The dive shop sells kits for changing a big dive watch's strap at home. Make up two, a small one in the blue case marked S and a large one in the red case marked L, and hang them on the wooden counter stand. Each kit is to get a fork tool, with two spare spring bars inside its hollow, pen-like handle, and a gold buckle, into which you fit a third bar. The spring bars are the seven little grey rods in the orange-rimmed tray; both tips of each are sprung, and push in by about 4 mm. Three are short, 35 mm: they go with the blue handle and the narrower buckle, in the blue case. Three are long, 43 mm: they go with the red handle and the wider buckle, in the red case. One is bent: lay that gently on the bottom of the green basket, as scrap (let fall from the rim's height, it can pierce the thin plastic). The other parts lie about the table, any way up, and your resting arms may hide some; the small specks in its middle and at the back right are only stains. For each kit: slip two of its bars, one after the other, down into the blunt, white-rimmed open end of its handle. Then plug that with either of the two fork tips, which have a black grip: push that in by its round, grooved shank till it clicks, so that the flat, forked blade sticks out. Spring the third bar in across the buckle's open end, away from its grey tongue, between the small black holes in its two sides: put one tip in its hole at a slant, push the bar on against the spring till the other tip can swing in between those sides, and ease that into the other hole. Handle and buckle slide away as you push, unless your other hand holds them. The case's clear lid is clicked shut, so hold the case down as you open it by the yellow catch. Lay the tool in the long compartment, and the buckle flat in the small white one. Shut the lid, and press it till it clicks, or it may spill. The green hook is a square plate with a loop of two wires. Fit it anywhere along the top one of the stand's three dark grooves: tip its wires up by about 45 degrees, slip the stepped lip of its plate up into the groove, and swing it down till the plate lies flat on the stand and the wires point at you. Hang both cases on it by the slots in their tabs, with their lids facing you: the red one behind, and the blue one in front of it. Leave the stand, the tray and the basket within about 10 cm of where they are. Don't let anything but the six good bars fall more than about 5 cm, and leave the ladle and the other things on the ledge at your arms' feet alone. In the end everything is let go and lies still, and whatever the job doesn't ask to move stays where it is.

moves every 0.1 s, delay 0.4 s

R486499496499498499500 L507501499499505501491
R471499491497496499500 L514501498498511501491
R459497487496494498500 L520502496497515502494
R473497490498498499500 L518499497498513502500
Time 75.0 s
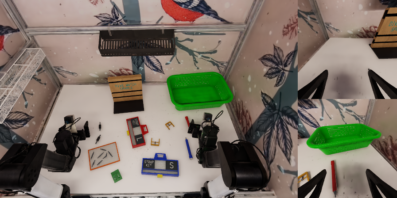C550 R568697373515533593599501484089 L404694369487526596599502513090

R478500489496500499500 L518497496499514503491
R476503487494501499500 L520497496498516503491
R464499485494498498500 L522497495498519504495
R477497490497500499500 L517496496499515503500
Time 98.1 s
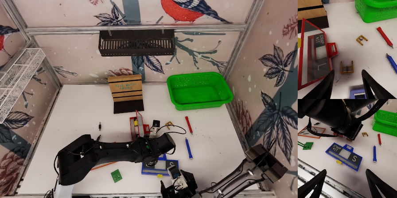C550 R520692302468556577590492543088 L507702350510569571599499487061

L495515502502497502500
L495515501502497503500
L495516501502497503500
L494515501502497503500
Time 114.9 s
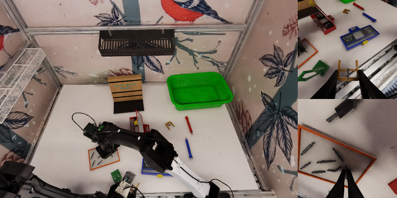C550 R446718336491599504574504567004 L479700293537567565587500450046

R528472498495498508498 L511494503504500501490
R532479498494498508498 L512494504504499501490
R530477504495497512498 L512493505505499501490
R525477507496497515498 L513492507505498500490
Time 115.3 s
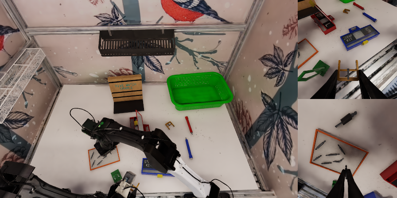C550 R446707336487599506574506567004 L479700293536567565587501450046

R528481501495495514498 L512491508506498500490
R530481500494494515498 L514490509506498500490
R530482500494494516498 L515490509507498501490
R531485500493494516498 L516489509507498501490
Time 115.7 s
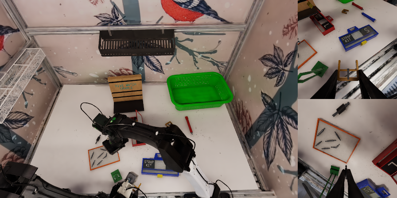C550 R459701334480598499572516568004 L482699292536567565586502450046

R532490498493493516498 L518489510508498501490
R532494497492492516498 L520490512509498501490
R532497495492491515498 L521490513510497502490
R532498494491491516498 L530490516512497502490
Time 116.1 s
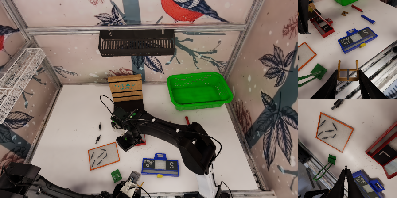C550 R472695333468594491568529568004 L485698294535565567587504450046

R533499492491491517498 L540489519513497502490
R534499490491491517498 L545490522514496502490
R534499487491491518498 L547494522514497501490
R533499483490491518498 L546498522513497501490
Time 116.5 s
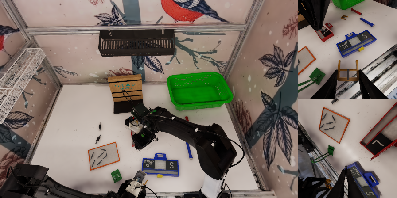C550 R485694333457589483561542567004 L490697296533562571587509452046

R534499480489490518498 L545501522512498501490
R533499476489490518498 L532498517510498500490
R530499474490491518498 L520494511507498499490
R525499472490492516498 L509492507506499498490
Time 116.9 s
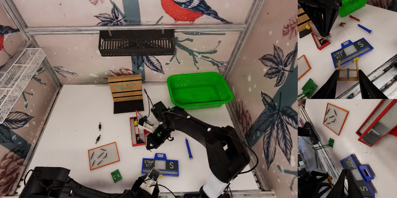C550 R498695332446580475551555566004 L503698301529556577588517455046

R519497474491493515498 L508493505505498498490
R511496476492494512498 L506494505504498498490
R505497476492496510498 L505495505504498499490
R502498477492497508498 L505496504503498499490
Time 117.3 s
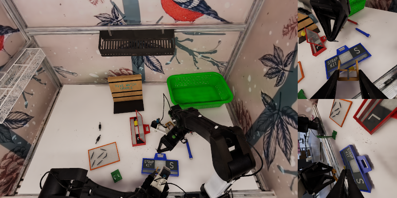C550 R510696327438571466539566565004 L510699304528553580587520456046

R500496482492499507498 L503498503
R498495486493500505498 L501500503
R496495487493501504498
R495497486493501503498
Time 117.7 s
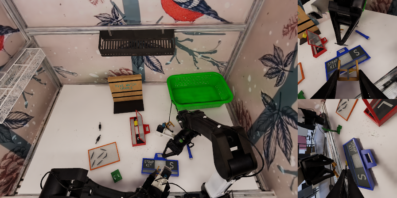C550 R513697322435565461530570565004 L511698304528551582588521457046

R494498487493502503498
R493498488493502503498
R494498491493502502498
R495497494493502502498
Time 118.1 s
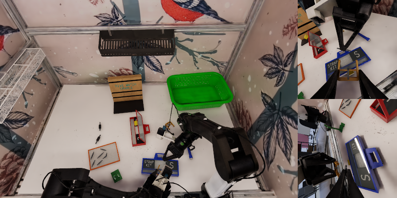C550 R513697319433563460528571565004 L511697305527550582588521458046

R496497495493502502498
R496497495493502502498
R496497494493501502498
R497497494494501502498
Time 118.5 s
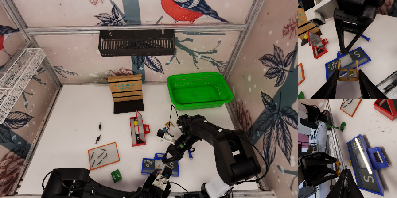C550 R513697317433563460528571565004 L511697305527550583588521458046

R499499495494501501498
R500500496495501500498
R501501497497500499498
hold
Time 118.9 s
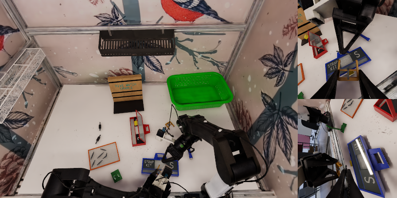C550 R512696317432561460527572564004 L511697305527550582588521458046

hold
hold
hold
hold
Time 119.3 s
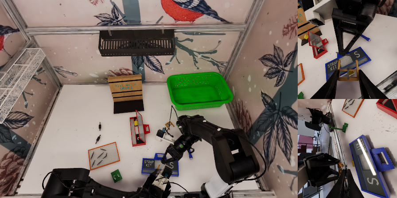C550 R511696316431559458527575560004 L511697305527550582588521458046

R500502498500500500498
R500502495499500501498
R500503493
R499502493499500502498
R499501494499500502498
R498500495500499503498
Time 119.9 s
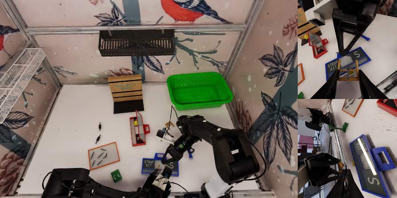C550 R512696315431559457527576559004 L511697305527550582588521458046

R498500497501499503498
R499500497502499502498
R500500498
R501500498503499502498
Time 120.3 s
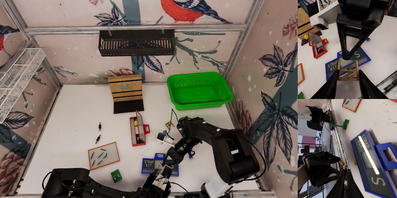C550 R512697313431557455527578556004 L511697305527550582588521458046

R501499499503499502498
R501499499502499502498
R500498500502500502498
hold
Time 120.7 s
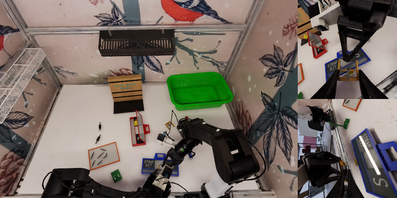C550 R512698312431556454527578556004 L511698305527550582588521458046

hold
hold
hold
hold
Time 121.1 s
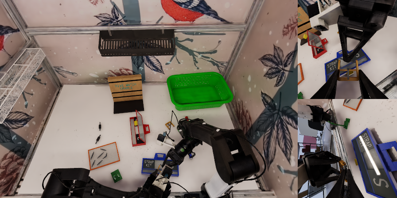C550 R512698311431556454526578556004 L511698305527550582588521458046

hold
hold
hold
hold
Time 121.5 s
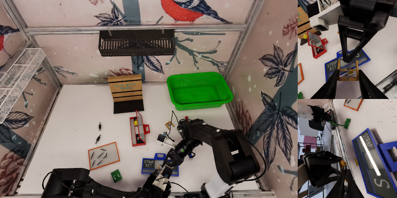C550 R512697311430555454525578557004 L511698305527550582588521458046

R499500502501501499498
R497499503501502498498
R498500504
R499501505
R500502504
R500502504
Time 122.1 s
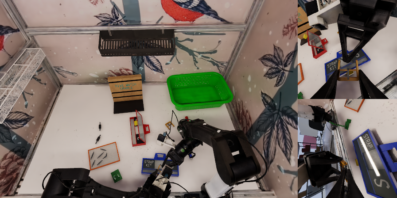C550 R512697311430556456525578558004 L511698305527550582588521458046

R500502504
R500502504
R500502504
R500502504
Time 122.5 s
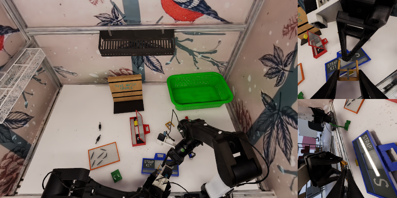C550 R512697312430556456526578557004 L511698305527550582588521458046

R500502504
R500502503
R500501503
R500500502
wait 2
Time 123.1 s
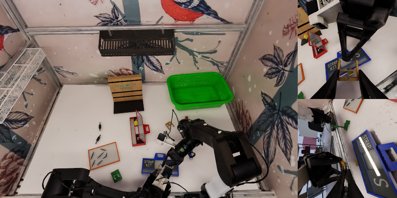C550 R512697312430556456527578557004 L511698305527550582588521458046

hold
hold
R500500500500499501498
R500501499501499502498
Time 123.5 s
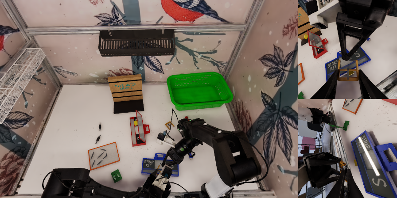C550 R512697313430557457528577557004 L511698305527550582588521458046

R501501498
R502500497
R501500497
R501500496
R501500496
R501500496
R501500496
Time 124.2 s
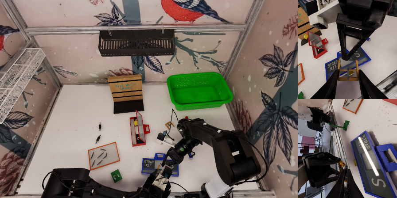C550 R512697313430557457526577558004 L511698305527550582588521458046

R501500496
R501500497
R500499498
hold
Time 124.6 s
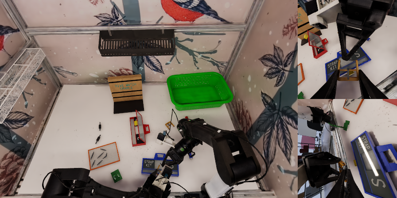C550 R512697313430557456526577559004 L511698305527550582588521458046

hold
hold
hold
hold
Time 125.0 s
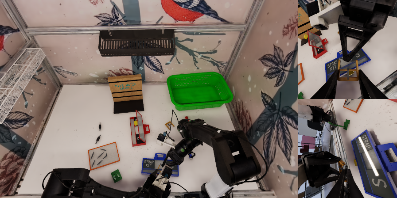C550 R512698312430557456526577559004 L511698305527550582588521458046

R501499499
R501499499499500501498
R501499499
hold
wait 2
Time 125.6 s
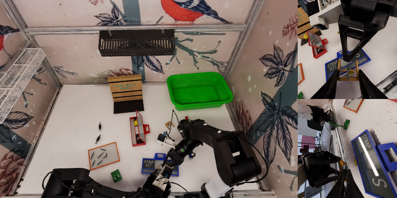C550 R512698312430557456526577559004 L511698305527550582588521458046

R502500498
R503501497
R504502496497500500498
R505503495
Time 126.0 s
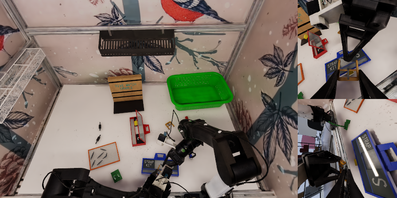C550 R512697312430556456525577559004 L511698305527550582588521458046

R504503495
R504503495
R503503496498499498498
R502503496498499498498
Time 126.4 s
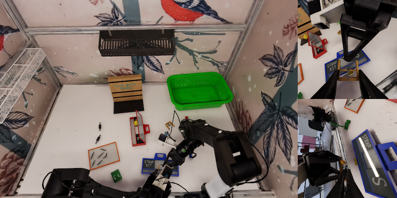C550 R513697312429555457524577559004 L512697305528550582589520458046

R502502496498499498498
R502502497498499498498
R502502497498499498498
R502502497498499498498
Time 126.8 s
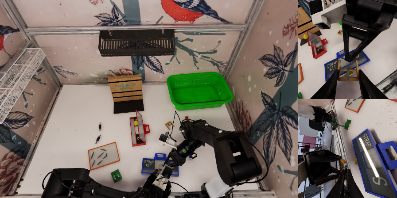C550 R513697311429555457524577559004 L512697305528550582589520458046

R502502497
R502501498
R502501498
R502501498
R502501498
